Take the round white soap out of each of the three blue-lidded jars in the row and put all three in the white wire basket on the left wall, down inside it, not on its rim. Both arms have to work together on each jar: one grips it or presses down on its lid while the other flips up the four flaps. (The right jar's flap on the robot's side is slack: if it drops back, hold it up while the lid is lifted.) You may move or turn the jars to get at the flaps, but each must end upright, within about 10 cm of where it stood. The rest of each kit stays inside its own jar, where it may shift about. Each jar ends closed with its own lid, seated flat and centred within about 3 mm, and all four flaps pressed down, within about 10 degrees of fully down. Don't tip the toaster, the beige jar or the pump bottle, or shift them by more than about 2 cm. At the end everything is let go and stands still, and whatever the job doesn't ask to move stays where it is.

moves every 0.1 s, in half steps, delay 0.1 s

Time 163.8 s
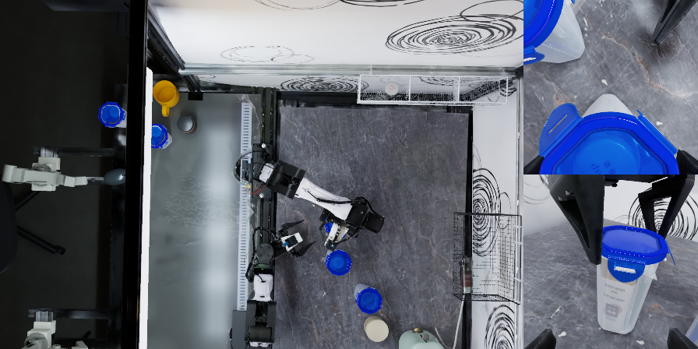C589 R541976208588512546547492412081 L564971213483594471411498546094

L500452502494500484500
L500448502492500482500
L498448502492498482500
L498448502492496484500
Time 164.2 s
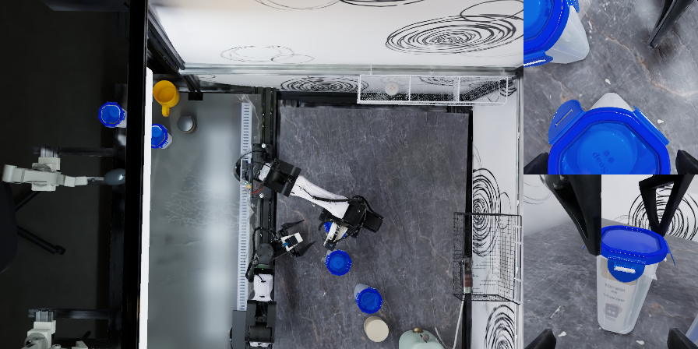C589 R541976208588512546547492412081 L564966213488594468411504546094

L496448502492494484500
L494456502494484488500
L492460500494474492500
L490470500494462496500
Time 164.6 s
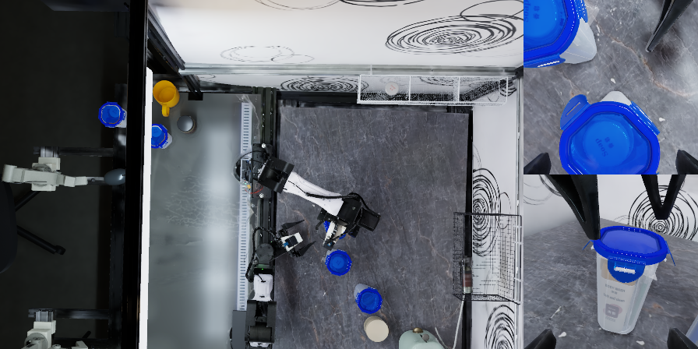C589 R541976208588512546547492412081 L563961213494594465409509541094

L490478498494454500500
L492480498494448502500
L496478498494444500500
L500478498494442500500
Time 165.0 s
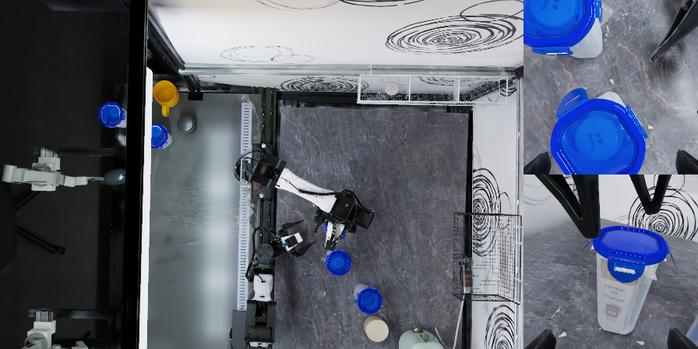C589 R541976208588512546547492412081 L561961214498593464403506522094

L502478500494442498500
L504480500492440496500
L506482500492440496500
L508480500492440494500
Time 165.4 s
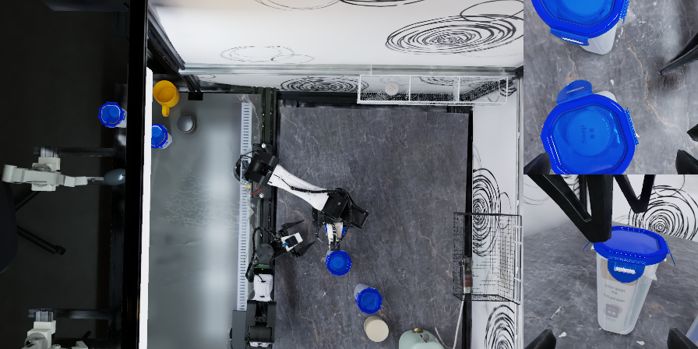C589 R541976208588512546547492412081 L560961214504593463400503495094

L514478500492440494500
L516480500492440494500
L516480502492438492500
L518482502492438492500
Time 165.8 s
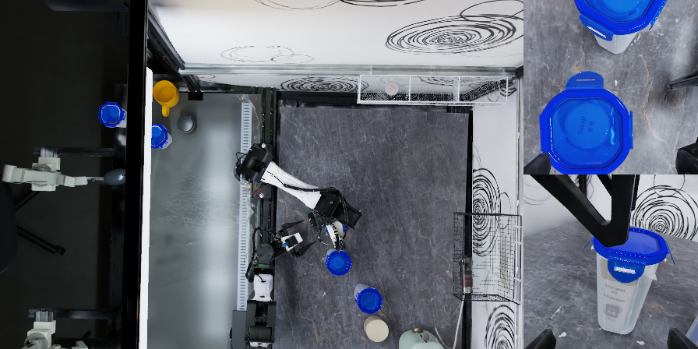C589 R541976208588512546547492412081 L559961215514592464406501465094

L520480501492438490500
L524480501492438490500
L524482503492438490500
L526482503490438488500
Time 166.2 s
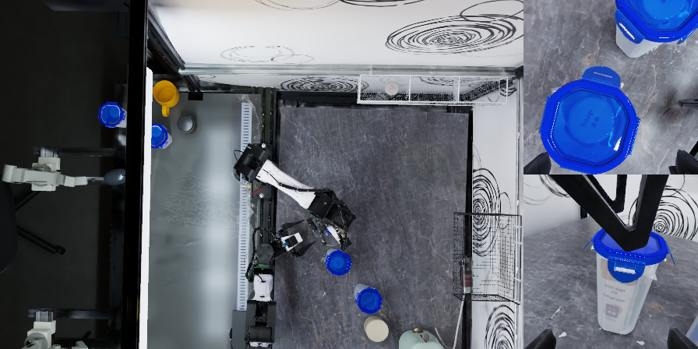C589 R541976208588512546547492412081 L559961215522592469419499441094

L526482505490436488500
L526480503490438486500
L526480503490440486500
L524480503492450486500
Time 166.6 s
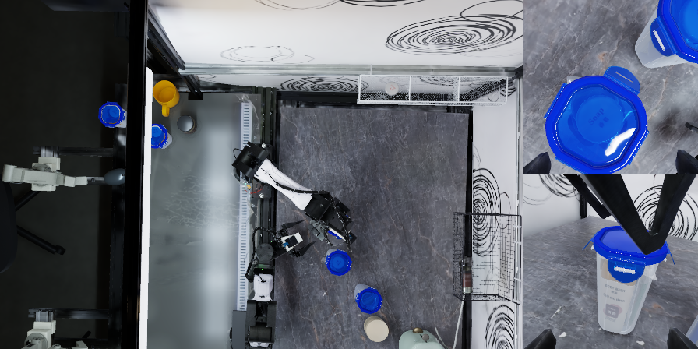C589 R541976208588512546547492412081 L560962215528592473435498424094

L522478505492460486500
L520476503494472486500
L518476504494482486500
L516476502496490486500
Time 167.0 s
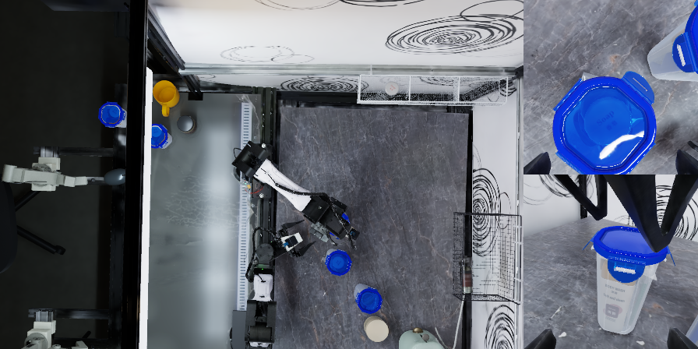C589 R541976208588512546547492412081 L561963216533592478450497414094

L516476500496494486500
L514476500496494486500
L512478500496496488500
L508486500498498490500
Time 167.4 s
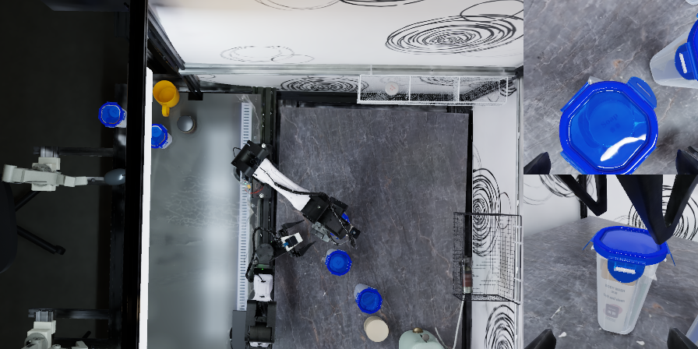C589 R541976208588512546547492412081 L562961216537590477452498412094

L506494500
hold
hold
hold
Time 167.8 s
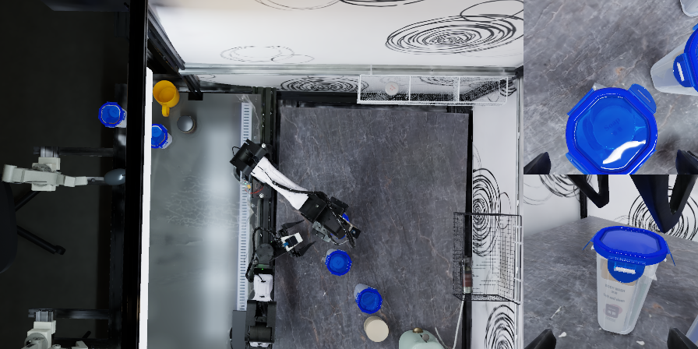C589 R541976208588512546547492412081 L563960216540589477453499412094

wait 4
L500502500
L504504500502500502500
L508506498502498504500
L512508496
L516510494504498506500
L518506492
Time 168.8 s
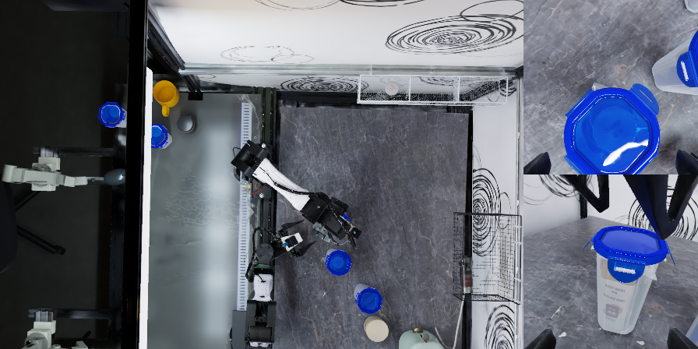C589 R541976208588512546547492412081 L563962216538590479453499412094

L518504490502500504500
L516504492502500504500
L516504494
L514506494502498504500
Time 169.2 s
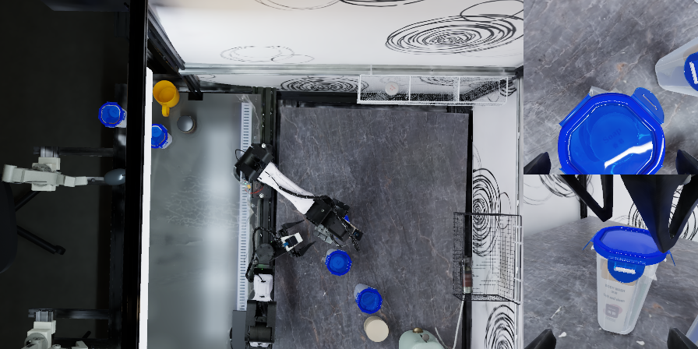C589 R541976208588512546547492412081 L564964215535592481453500412094

L512506494
L512506496502498504500
L510504496
L510504496502500504500
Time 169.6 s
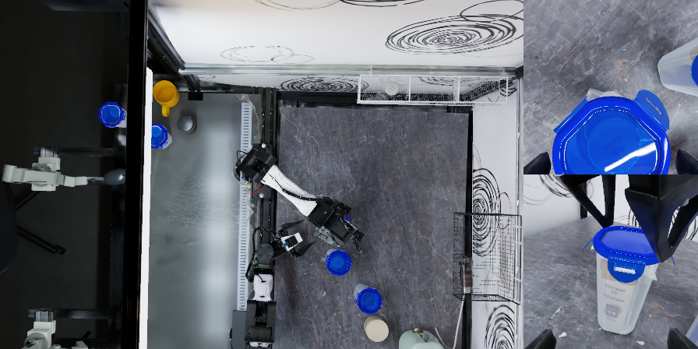C589 R541976208588512546547492412081 L565967215532593483453500412094

L510504496
L510506496502500504500
L510502496
L510500496
